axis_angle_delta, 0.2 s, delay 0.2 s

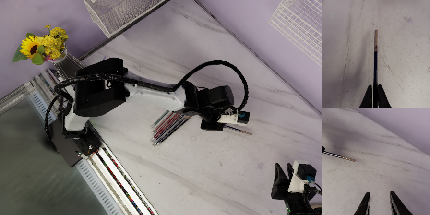R 439 -238 111, 63 59 -51, 72 -68 10, 29. L 411 -22 60, 34 -55 -76, -84 -55 2, 5. Camera 139 -3 779, 19 23 -96, 77 -64 0

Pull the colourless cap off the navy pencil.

right position: -0.4 1.7 -3.0; rotation: -0.21 0.34 0.92 14.1; gripper: 2.8
left position: 2.0 -2.7 2.0; rotation: -0.12 -0.06 -0.99 24.9; gripper: 0.0
